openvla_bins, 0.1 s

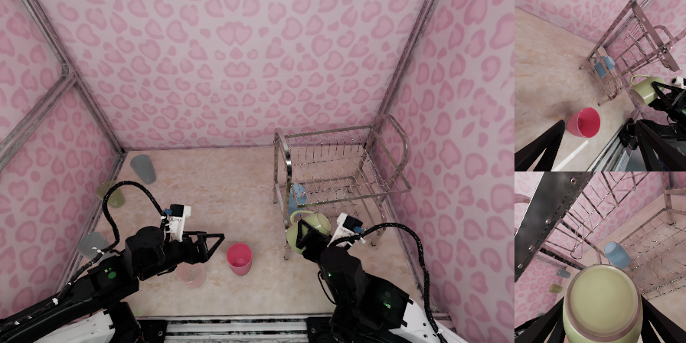R 148 155 701, -20 -52 83, 77 44 46, 79. L -126 178 715, 74 -22 64, 63 -13 -77, 93. Camera 875, -2 -64 -76

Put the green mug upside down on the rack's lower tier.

135 128 131 128 137 124 104 131 132 130 129 123 139 255
